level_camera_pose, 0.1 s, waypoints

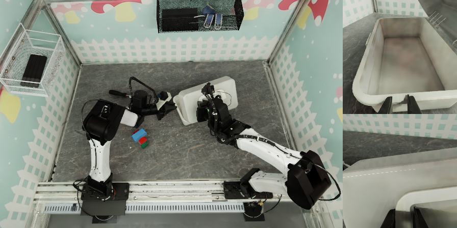R 116 759 493, -28 46 84, 96 8 27, 19. L -6 879 555, 92 26 29, 30 1 -95, 16. Camera 948, -2 86 50, 100 2 0
R529690373472546584596508527019 L498720389592526529530501405016

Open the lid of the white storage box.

R529687369467526591594511531000 L498721388592527530531499405015
